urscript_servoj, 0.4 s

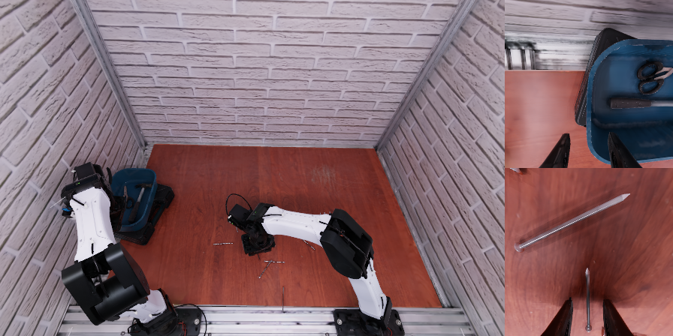R joints 57 123 90 -57 1 42, 220 31 14, -1 -1 -100, 25 -97 1, 27. L joints 33 85 76 -68 -6 -59, 249 483 166, 13 21 -97, 99 2 13, 36. Camera -106 74 887, 63 -2 -78, 0 -100 3
servoj([0.9907, 2.1489, 1.5706, -0.9923, 0.0088, 0.7365]) # right
rq_move(177) # right
servoj([0.5683, 1.4841, 1.3201, -1.1799, -0.1069, -1.0294]) # left
rq_move(153) # left

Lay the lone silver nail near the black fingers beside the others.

servoj([0.9884, 2.1686, 1.5687, -0.9802, 0.0073, 0.7170]) # right
rq_move(232) # right
rq_move(152) # left
